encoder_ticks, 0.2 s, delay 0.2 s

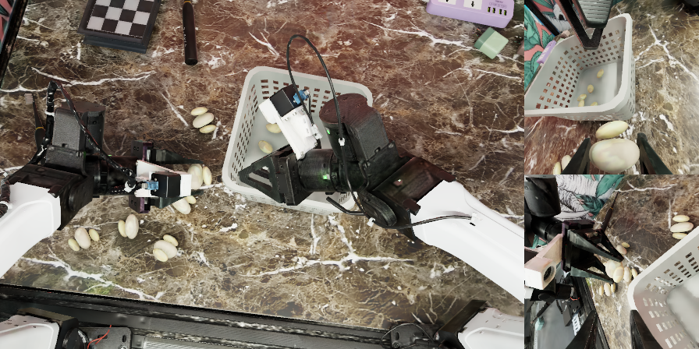R joints 39 79 48 -6 -34 26, 238 8 179, 16 85 -50, 56 -49 -66, 29. L joints -12 79 36 -11 54 77, 251 104 122, 14 -87 -47, -91 8 -42, 41. Camera -10 -7 883, 33 0 -94, -1 -100 -1
2493,2945,2589,1978,1656,2342,29,1915,2950,2461,1921,2668,2920,41

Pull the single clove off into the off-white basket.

2497,2976,2578,2085,1606,2379,29,1896,2857,2368,2155,2693,2786,0
